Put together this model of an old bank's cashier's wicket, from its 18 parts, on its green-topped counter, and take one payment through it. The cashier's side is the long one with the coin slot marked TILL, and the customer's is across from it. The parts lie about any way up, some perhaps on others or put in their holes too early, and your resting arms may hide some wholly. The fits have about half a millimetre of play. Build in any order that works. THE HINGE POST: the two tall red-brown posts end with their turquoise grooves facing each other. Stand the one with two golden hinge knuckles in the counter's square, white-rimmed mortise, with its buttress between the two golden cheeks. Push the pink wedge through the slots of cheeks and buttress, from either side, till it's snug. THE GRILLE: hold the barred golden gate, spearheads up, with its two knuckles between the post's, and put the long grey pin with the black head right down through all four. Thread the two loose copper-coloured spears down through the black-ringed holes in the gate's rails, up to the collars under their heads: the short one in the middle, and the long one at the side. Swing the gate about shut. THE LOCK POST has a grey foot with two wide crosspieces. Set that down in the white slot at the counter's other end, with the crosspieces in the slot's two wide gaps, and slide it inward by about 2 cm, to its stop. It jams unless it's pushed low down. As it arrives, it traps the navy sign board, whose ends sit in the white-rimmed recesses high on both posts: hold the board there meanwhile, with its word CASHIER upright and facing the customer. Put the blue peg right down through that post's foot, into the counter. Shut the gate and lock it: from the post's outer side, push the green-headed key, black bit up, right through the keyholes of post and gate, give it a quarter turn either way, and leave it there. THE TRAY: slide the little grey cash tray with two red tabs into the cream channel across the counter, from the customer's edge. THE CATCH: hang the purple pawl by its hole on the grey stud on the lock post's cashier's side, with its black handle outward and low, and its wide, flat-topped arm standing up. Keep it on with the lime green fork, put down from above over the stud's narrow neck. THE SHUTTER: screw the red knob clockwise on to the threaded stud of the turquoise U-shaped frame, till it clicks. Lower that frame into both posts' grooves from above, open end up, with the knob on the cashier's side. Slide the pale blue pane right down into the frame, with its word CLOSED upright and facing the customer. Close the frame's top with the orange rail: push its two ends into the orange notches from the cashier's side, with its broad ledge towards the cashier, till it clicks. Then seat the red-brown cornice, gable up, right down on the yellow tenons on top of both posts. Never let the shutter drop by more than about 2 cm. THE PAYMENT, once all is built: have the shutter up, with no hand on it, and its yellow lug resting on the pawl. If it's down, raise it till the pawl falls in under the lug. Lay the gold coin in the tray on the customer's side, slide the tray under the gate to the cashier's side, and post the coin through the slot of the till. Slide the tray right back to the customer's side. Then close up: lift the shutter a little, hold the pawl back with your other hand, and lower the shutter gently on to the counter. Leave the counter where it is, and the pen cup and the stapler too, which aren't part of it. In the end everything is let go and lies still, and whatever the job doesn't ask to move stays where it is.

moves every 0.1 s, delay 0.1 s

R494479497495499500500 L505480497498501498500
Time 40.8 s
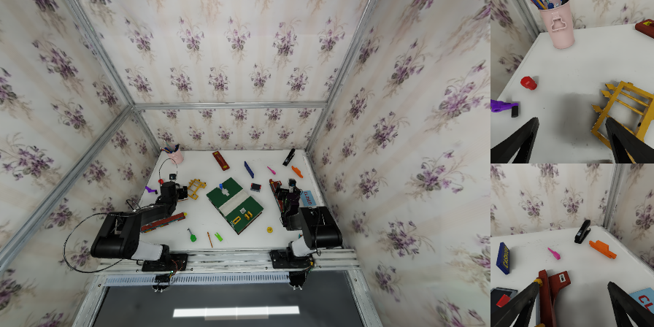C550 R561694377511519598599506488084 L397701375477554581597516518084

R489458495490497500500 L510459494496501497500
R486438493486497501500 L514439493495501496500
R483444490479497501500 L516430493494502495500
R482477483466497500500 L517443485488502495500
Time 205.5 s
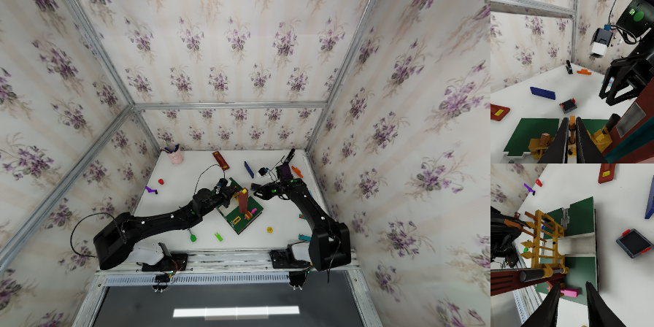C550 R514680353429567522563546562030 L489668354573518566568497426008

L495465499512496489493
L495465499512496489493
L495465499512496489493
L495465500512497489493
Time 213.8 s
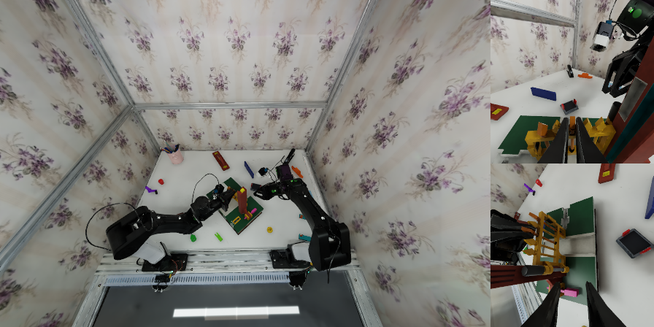C550 R514680353429567522563546562030 L487675354573507568568496427008

L500502500501500500493
L500502499
L501502499
L501501499
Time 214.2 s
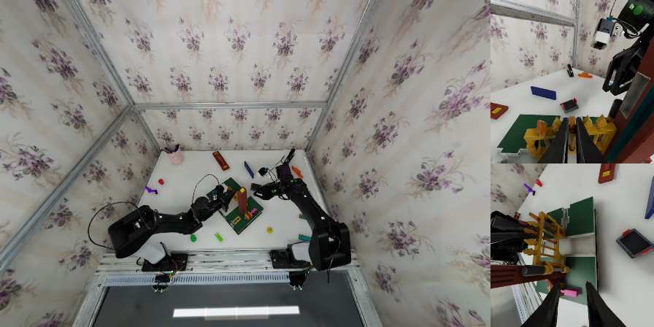C550 R514680353429567522563546562030 L487676354573507568568496427008

hold
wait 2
L501501501501502501493
L501501503501504501493
L502501503501506501493
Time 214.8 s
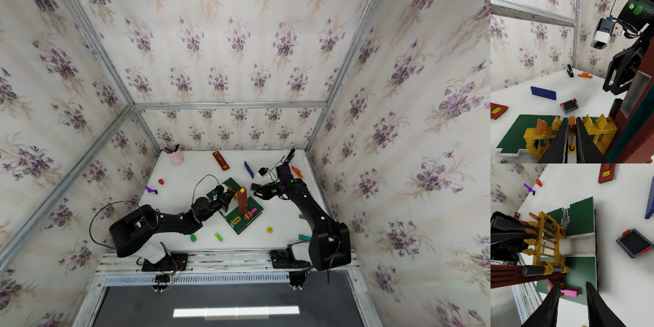C550 R514680353429567522563546562030 L487676354574506567568496426008

L502501504500507501493
L503501504500507502493
L504501504500508502493
L505501505500508502493
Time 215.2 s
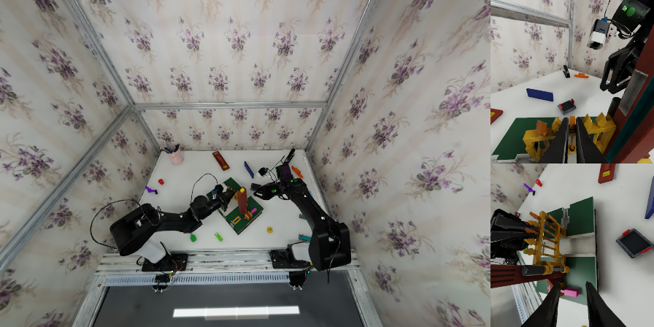C550 R514680353429567522563546562030 L487676354578506562562496422008

L505501506500508502493
L505501506500507502493
L505501505500507502493
L505501505500507502493
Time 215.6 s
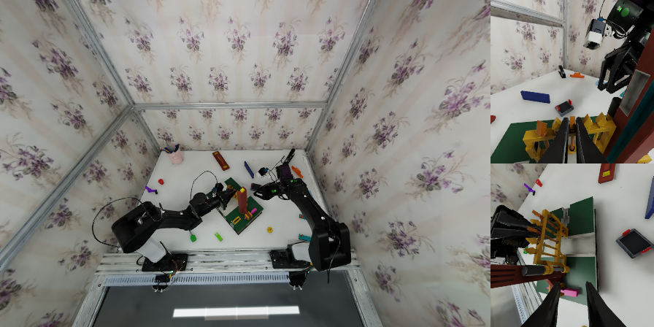C550 R514680353429567522563546562030 L487676355582506557557496418008

L505501505500508502493
L505501505500508502493
L505501505500508502493
L506501505500508502493
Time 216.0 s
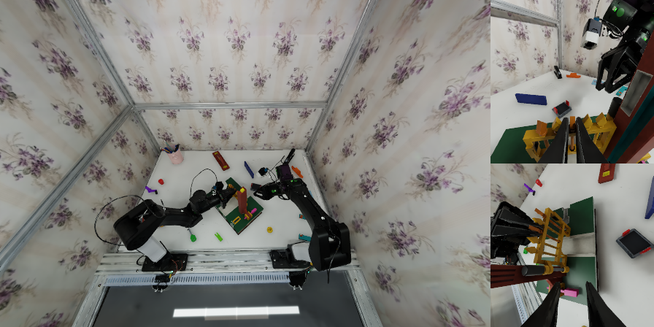C550 R514680353429567522563546562030 L488676356586506552552496415008

L506501505500508502493
L504501504500506502493
L503501503500504502493
L502501502
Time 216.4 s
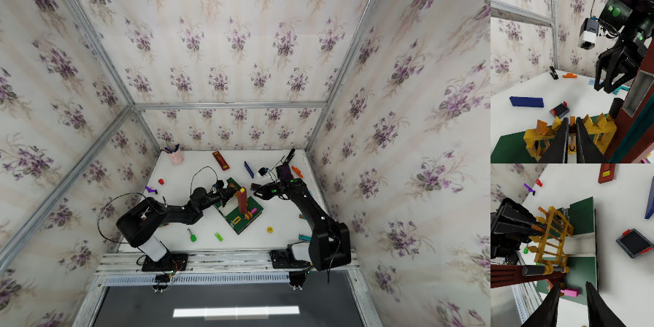C550 R514680353429567522563546562030 L489676357588506547547496412008

L502501502
L502501502
L502501502
L501501502
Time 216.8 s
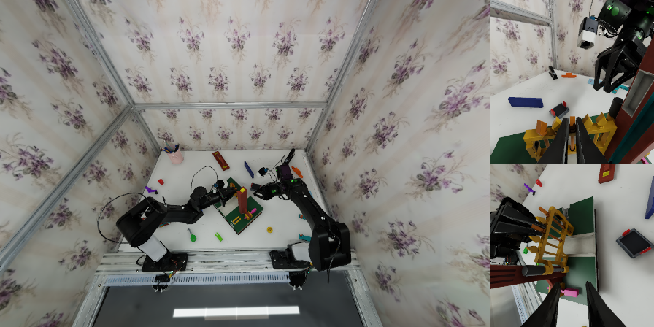C550 R514680353429567522563546562030 L489676357589506545545497411008

hold
hold
hold
hold
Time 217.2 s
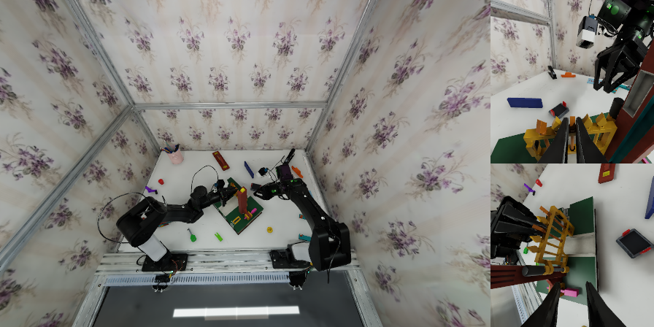C550 R514680353429567522563546562030 L490676357589507545545497411008

R505514498494496500470 L500501500500499500514
R510528496489491500470 L500501500500499500505
R511539492483487501489
R511540489482485502500
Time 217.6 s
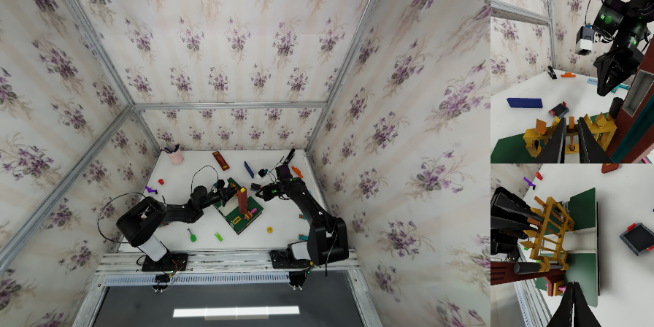C550 R515685352428568514561551561000 L490676357589507544545497411013

R505530485485484503500 L490500494
R503521484488485504500 L479500489
R501514485491487505500 L470503486499500503535
R502511486492489504500 L466503485498500505535
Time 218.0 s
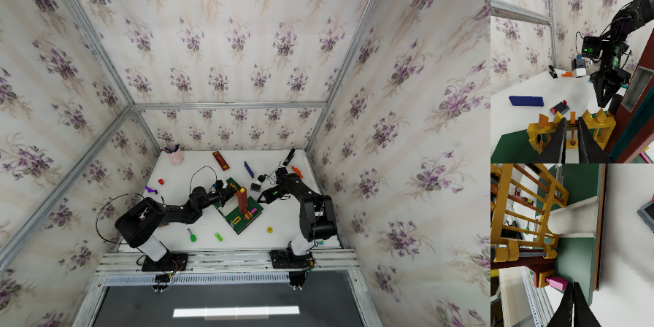C550 R517697349428569493552562559000 L486677357589508546546497411021

R501508488493492504500 L471506486497500510519
R501506490494493503500 L475512487495499515500
R501504492495495503500 L473521487493498520500
R501503494495496503500 L470529487491497523500
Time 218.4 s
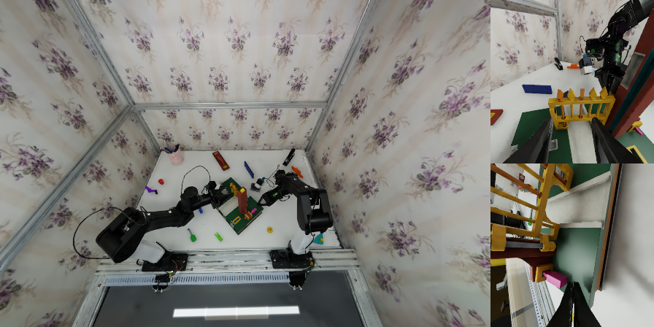C550 R517700346427566483546566560000 L477678355586517549550499413047

R501502494495497502500 L464531487491497526500
R501502495495497502500 L461529486492497527500
R501501495495497502500 L459524486493498528500
R501502495495497502500 L458520485494499528500
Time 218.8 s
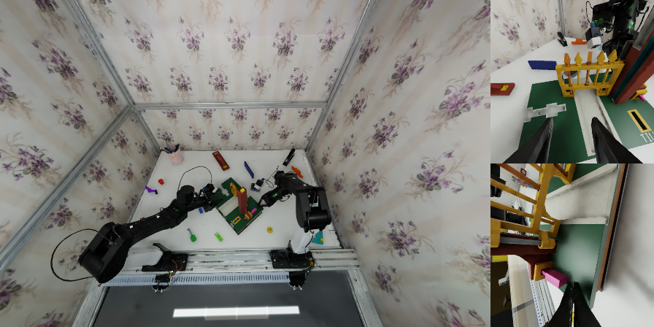C550 R517702345427566479544567560000 L466686352576541550553504415047

R501502494495498502500 L455519484494500528500
R500501493495498502500 L453519482493501528500
R500500494495498502500 L466514484495502520500
R500500495495499502500 L467512482494503520500
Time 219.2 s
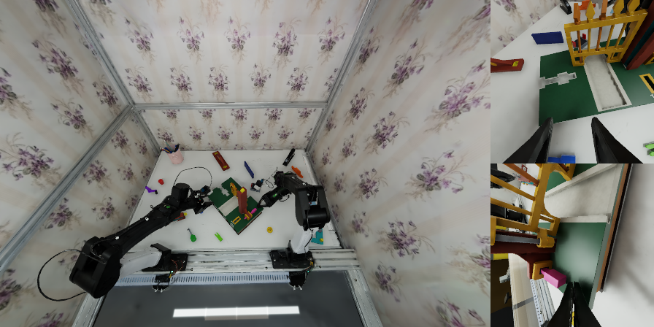C550 R517702345428565477542568560000 L451691349560564548552514416047

R501500496495499501500 L465510481492504520500
R501499496496500501500 L471504486495503516500
R501499496496500501500 L469504484493503516500
R501499496496500501500 L465507479490504518500
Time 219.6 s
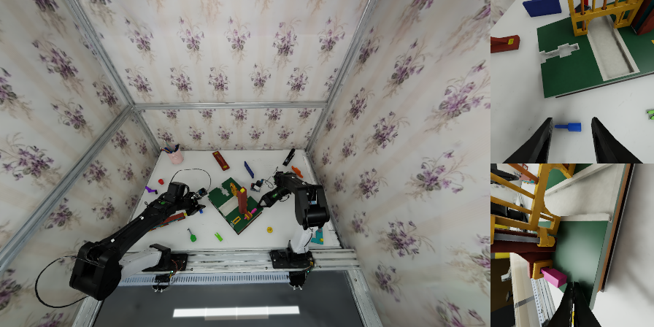C550 R517703344427565476541569560000 L442694346550576542548516414047

R500500498497500501500 L472504483492503514500
L470505481489503514500
L467508477485503516500
L460508476482502518500
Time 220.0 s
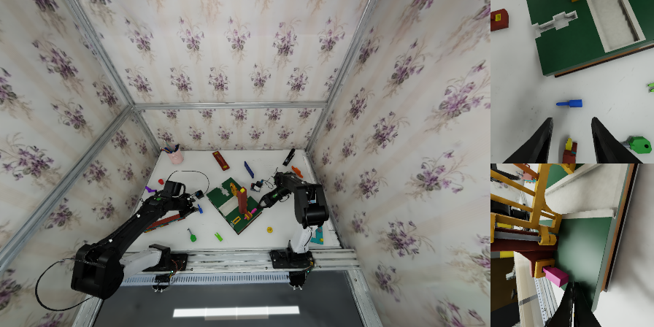C550 R517703343427563474541571557000 L433696342538586534545515412047

L458506474481503519500
L458506473480504520500
L458504474480504520500
L470502479485504515500
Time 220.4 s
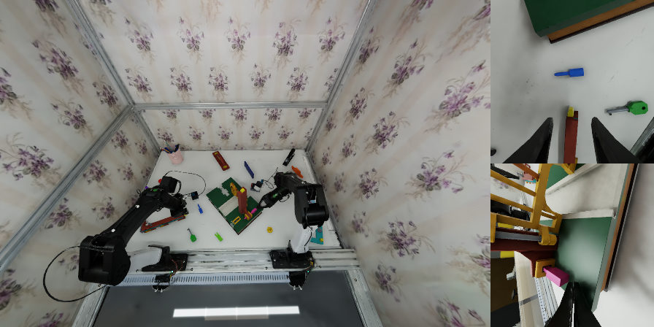C550 R517703343427563474541571557000 L419698338519597515542506409047

L473500483488504514500
L475498485490504513500
L475497489491503513500
L478497490492503511500
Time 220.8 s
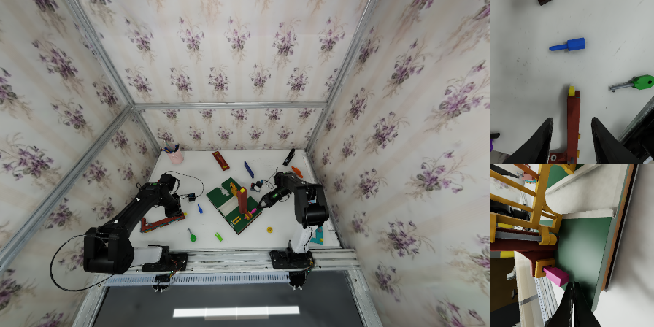C550 R517703343427563474541571557000 L412698336508599507539503408047

L486501490494502507500
L491504490495501504500
L495507491496501503500
L497509491496500502500
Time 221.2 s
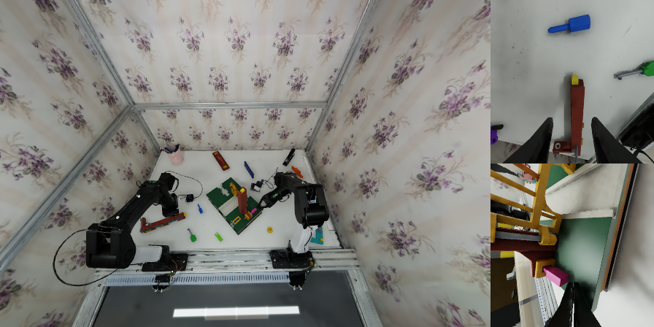C550 R517703343427563474541571557000 L408698336501600503537503407047

L498511492497500501500
L499512492
L499510492
L500507492
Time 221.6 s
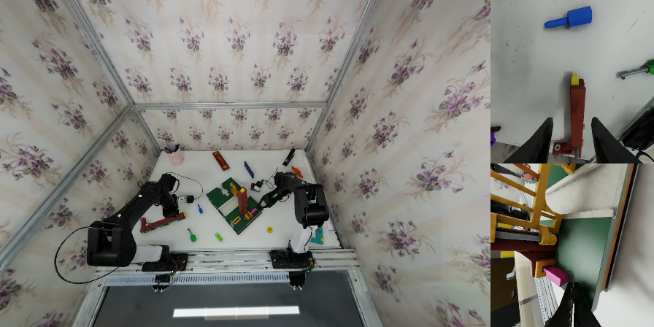C550 R517703343427563474541571557000 L407701335499600502536502407047

L500504492
L500503492
L500503492
L500503491497500500500
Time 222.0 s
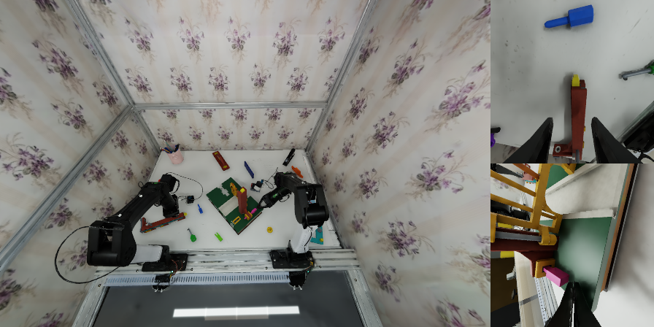C550 R517703343427563474541571557000 L407701336499600502536502407047

L500502492
L500501494
L500500495
L500499496
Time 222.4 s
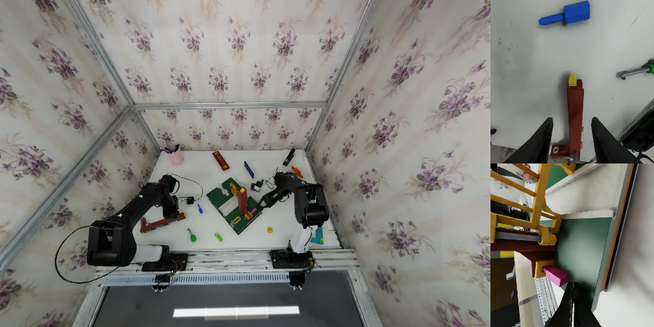C550 R517703343427563474541571557000 L407702334499600501536501407047

L500499497
hold
hold
hold
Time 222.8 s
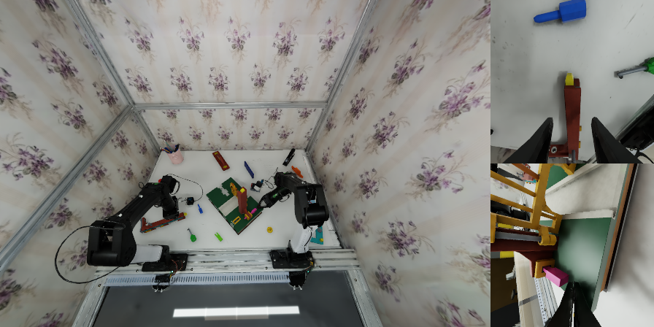C550 R517703343427563474541571557000 L407702333499600499536500407047

hold
hold
hold
hold
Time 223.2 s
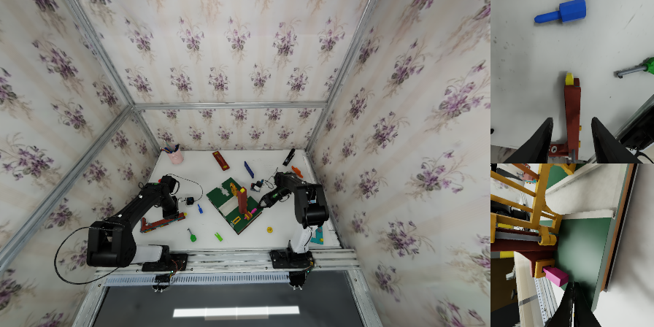C550 R517703343427563474541571557000 L407702333499600500536500407047

R498500496499500504500
R495501494498501508500
R495501493498501509500
R494503490497501506500
R493503490496500504500
R493503490497500502500
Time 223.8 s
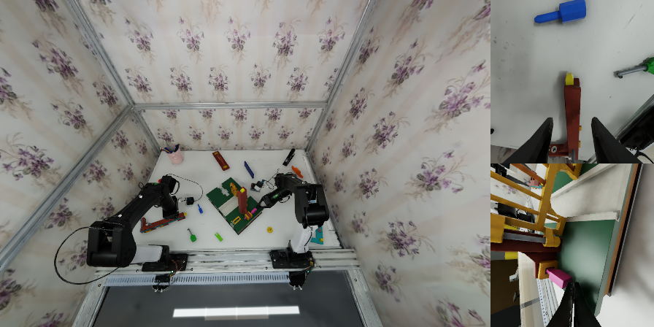C550 R516702343423559475538574556000 L407702333499600500536500407047

R493502490497500502500
R493502489
R492501489
R493500490
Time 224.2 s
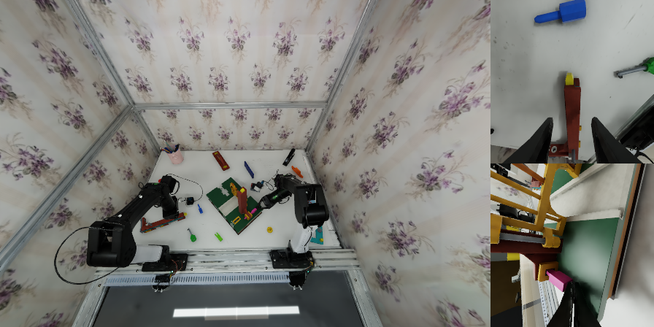C550 R515703342422557474537575554000 L407702333499600500536500407047

R495499491
R496498492
R496498492
R497498492
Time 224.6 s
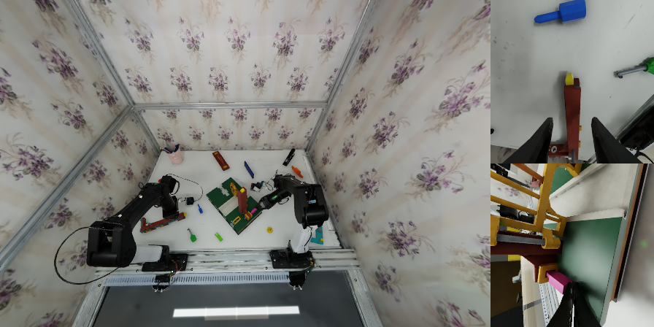C550 R515703342422557474537576554000 L407702333499600500536500407047

R497498492
R497498493
R498499495
R498499495
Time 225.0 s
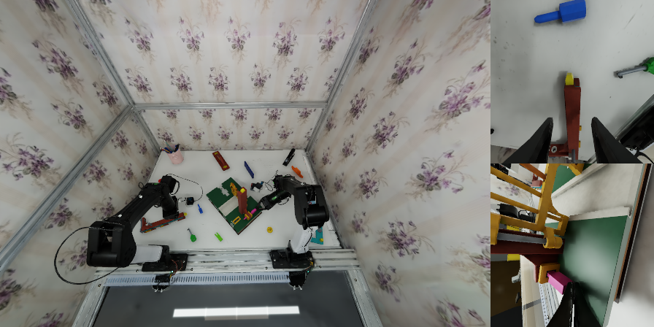C550 R514703341422557475537575555000 L407702333499600500536500407047

R498499495
R498499496
R498499496
R498499496
R499499496
R499499496
R499499496
R499499496
R499499496
R499499496
R499499496
R499499496
R498499497499500500500
R498500497
R497499495
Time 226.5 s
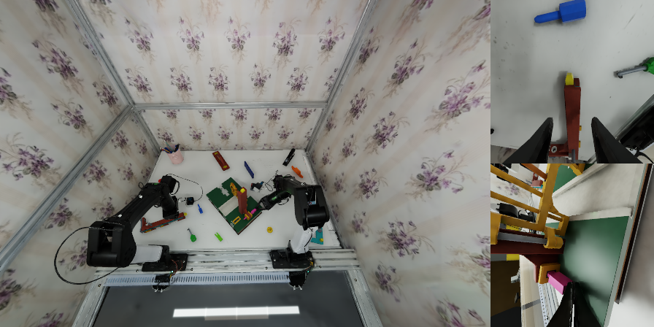C550 R514703341422557475537575555000 L407702333499600500536500407047

R496499494
R496499494
R496499494
R496499494497500501500
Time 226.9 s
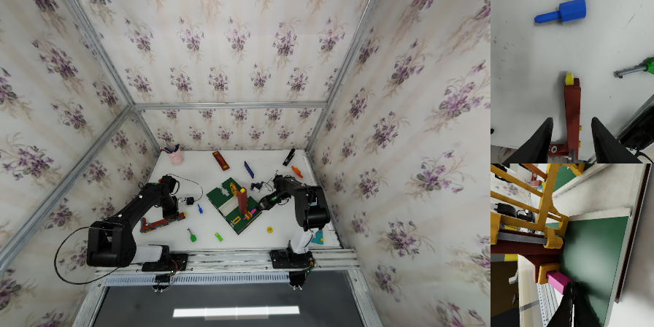C550 R514703341422558476538574556000 L407702333499600500536500407047

R496499494497500501500
R496499494497499501500
R496499494497499501500
R496499494497499501500
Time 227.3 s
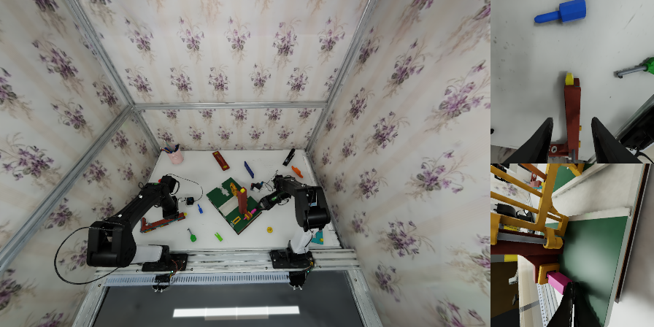C550 R514703341422558477538574556000 L407702333499600500536500407047

R496499494497499501500
R496499494497499501500
R496499494497499501500
R496499494497499501500
R496499494497499501500
R496499494497499501500
R496499494497499501500
R496499494497499501500
R505500502498499501500 L501508500500498500500
R514501511500499501500 L501515500501496499500
R519499516 L501524500500496499500
R523497521499499501500 L502527502501497499500
R526491527 L502526505
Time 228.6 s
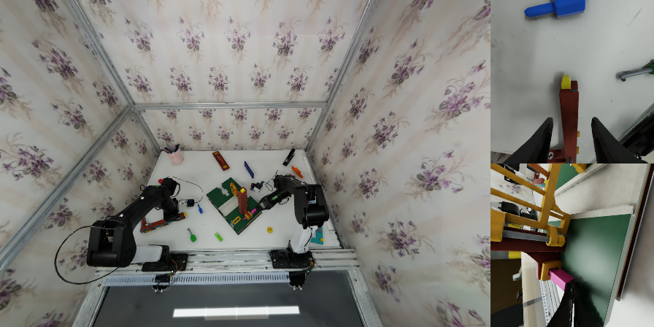C550 R515702341422556472536576554000 L407707332499600500537500407047

R527487531504500500500 L502524505
R523491524505500499500 L502516506
R518499516504500498500 L502513506
R514507510503500497500 L502512505
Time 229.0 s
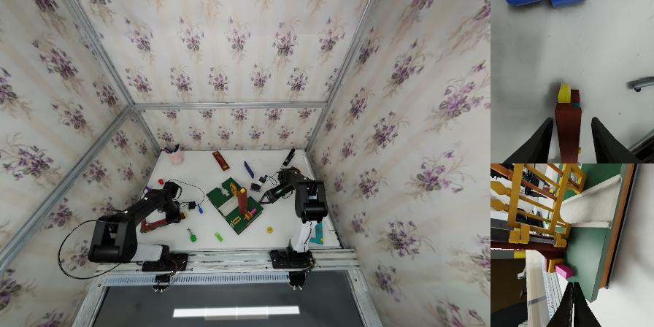C550 R519696346420554472533578554000 L407713333499600501538501407047

R513509512504500497500 L502510502
R513510514505501497500 L502507500
R513511515505501497500 L502504500
R512510513505501496500 L502504499
